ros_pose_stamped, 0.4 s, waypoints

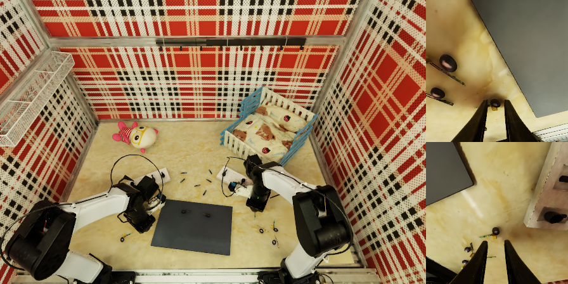R 256 -222 39, -1 0 -100, 90 -44 -1, 26. L 188 209 14, -3 3 -100, -63 -78 0, 25. Camera -118 -56 885, 64 0 -77, 0 -100 0
right_pose: {position: {x: 0.2557, y: -0.2215, z: 0.0392}, orientation: {x: -0.849, y: -0.528, z: 0.005, w: 0.001}}
right_gripper: {position: 0.0258}
left_pose: {position: {x: 0.1884, y: 0.2090, z: 0.0140}, orientation: {x: -0.943, y: 0.333, z: 0.017, w: 0.008}}
left_gripper: {position: 0.0251}

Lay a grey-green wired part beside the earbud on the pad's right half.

right_pose: {position: {x: 0.2577, y: -0.2172, z: 0.0316}, orientation: {x: -0.876, y: -0.482, z: 0.004, w: 0.000}}
right_gripper: {position: 0.0259}
left_pose: {position: {x: 0.1935, y: 0.2061, z: 0.0118}, orientation: {x: -0.940, y: 0.342, z: 0.004, w: 0.006}}
left_gripper: {position: 0.0118}
